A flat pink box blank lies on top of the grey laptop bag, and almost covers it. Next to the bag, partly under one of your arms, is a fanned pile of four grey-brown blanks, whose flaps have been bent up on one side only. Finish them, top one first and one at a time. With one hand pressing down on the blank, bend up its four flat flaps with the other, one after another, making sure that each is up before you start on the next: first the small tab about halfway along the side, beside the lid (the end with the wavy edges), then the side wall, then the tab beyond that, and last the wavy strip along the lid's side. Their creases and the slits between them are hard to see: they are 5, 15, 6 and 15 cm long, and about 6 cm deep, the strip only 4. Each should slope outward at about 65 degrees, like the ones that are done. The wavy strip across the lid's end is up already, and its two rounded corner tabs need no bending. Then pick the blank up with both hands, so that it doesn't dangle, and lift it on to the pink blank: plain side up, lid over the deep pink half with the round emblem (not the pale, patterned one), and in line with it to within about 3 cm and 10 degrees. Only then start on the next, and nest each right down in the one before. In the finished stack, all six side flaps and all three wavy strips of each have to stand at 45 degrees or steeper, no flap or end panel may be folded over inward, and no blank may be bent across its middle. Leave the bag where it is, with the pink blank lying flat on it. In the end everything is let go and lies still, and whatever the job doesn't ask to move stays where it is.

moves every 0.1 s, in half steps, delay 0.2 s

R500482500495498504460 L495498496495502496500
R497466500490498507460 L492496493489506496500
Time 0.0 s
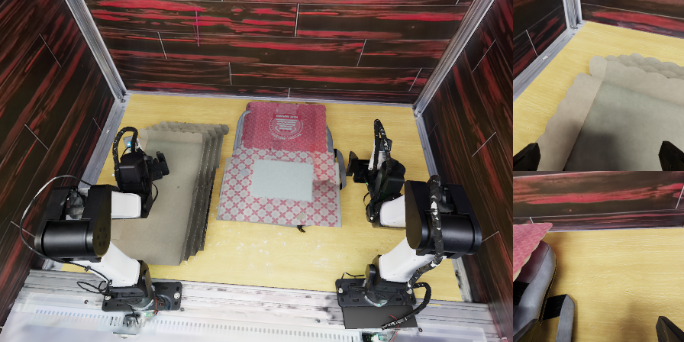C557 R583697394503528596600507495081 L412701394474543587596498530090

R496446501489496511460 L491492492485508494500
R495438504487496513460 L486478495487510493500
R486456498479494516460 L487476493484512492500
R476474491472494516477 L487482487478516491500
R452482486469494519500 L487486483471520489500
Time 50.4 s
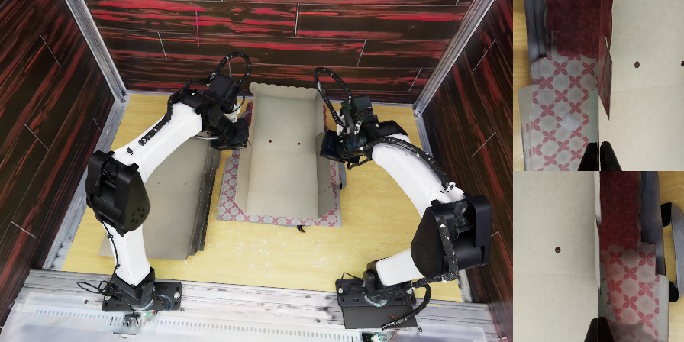C557 R548682384473586544593535490002 L492680388539589522592461495001

R494516495492498503499 L499524498494500505500
R494514495495498504499 L499522498494500505500
R493514498495498504499 L496518498495500504500
R492510499 L496510498
R492504503 L496504498
R492502503 L496502498
R495502504
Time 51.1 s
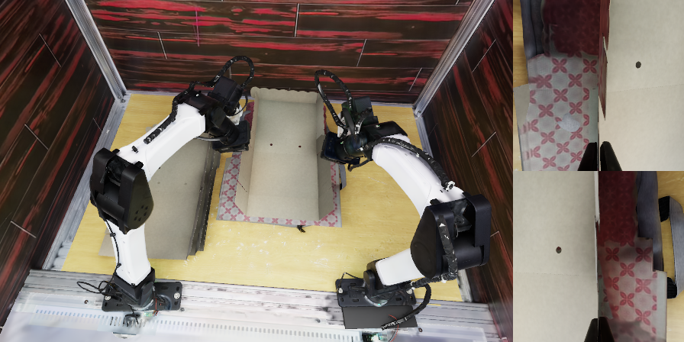C557 R548684383472587542593535489002 L493682387537591520593463495002

R497500502
hold
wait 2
R497512500501500504499 L499510498
R499524498500500507499 L498520497501500502500
R499530496502500509499 L496524495
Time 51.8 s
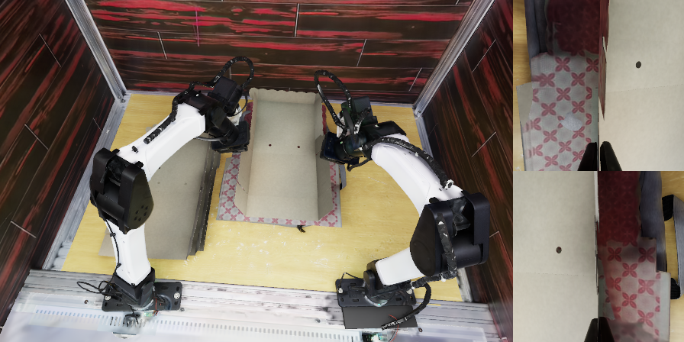C557 R548685384472586542593536489002 L492683387537591520593463496002

R498522497502500509499 L498518497
R498508501505498506499 L500506500
R500502503506498505499 L501502502
R500502503506498505499 L502502503
R501506502505498504499 L501506502505500496500
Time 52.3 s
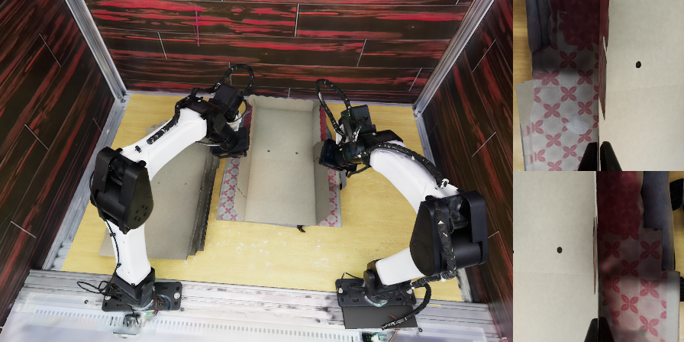C557 R547691383468586540591540488002 L492688386535592518593465496002

R501502502505498504499 L501504502505500496500
R501502502 L501502502505500496500
R501502502 L501498502505500496500
L501494502505500496500
L501490502505500496500
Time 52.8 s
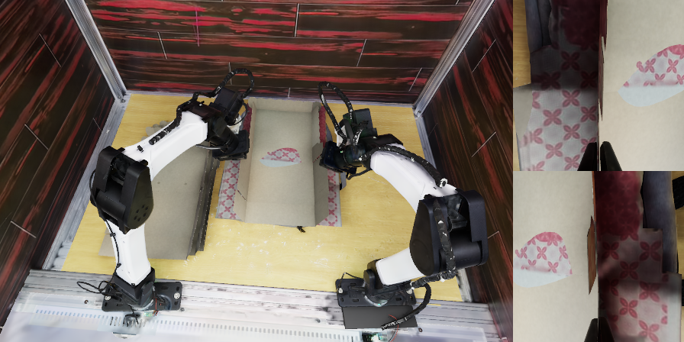C557 R547693383465585541590543488002 L492691386535592518594465496002

L501488502504500495500
L501488502504500495500
L501488502504500495500
L501488502
L501486502
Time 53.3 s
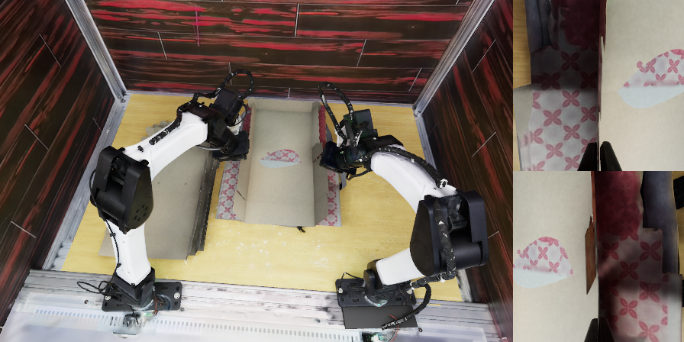C557 R547693383465584541589543488002 L491692387535592519594465496002

L501486502
L501488502
L503490500
L502496499
hold
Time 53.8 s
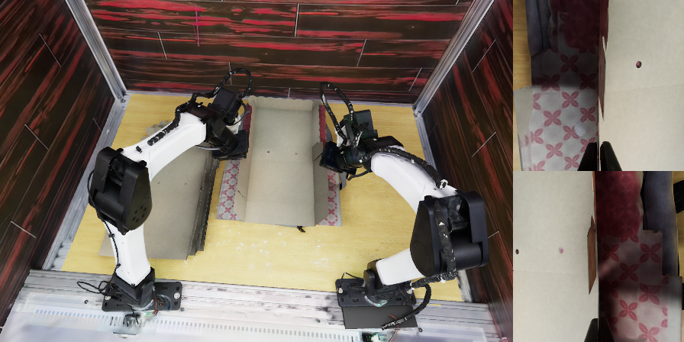C557 R548693383465584543590543490002 L492690387537591520593463496002

hold
hold
R500500497497500500520 L499500498500500500517
R500500497497500500520 L499500498500500500517
R500500497497504502515 L499500498500500500513
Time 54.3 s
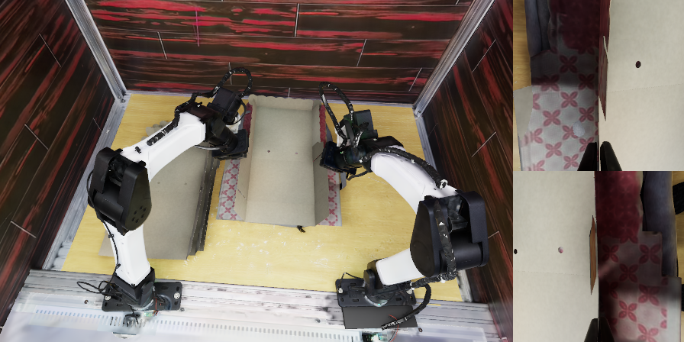C557 R548693383465584542591541493013 L491690387537591520593463495011

R498496501496510505500
R498496504498510507500
R498496504499510506500
R506478495498508504500 L494480495
R515460483500506503500 L486460491
